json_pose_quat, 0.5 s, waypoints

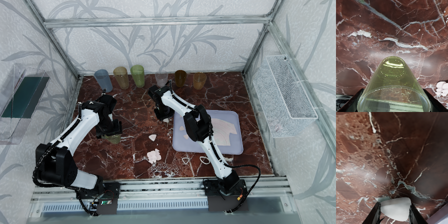R 386 -19 14, -2 -2 -100, 36 -93 1, 37. L 242 241 122, -1 0 -100, 22 -98 0, 72. Camera -132 -36 963, 51 0 -86, -2 -100 -1
{"right": {"position": [0.386, -0.019, 0.014], "rotation": [0.006, 0.983, 0.181, -0.011], "gripper": 0.037}, "left": {"position": [0.242, 0.241, 0.122], "rotation": [0.000, 0.994, 0.108, -0.006], "gripper": 0.072}}

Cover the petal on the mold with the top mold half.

{"right": {"position": [0.355, 0.001, 0.055], "rotation": [0.004, 0.989, 0.147, -0.008], "gripper": 0.024}, "left": {"position": [0.243, 0.241, 0.121], "rotation": [-0.001, 0.994, 0.108, -0.006], "gripper": 0.052}}
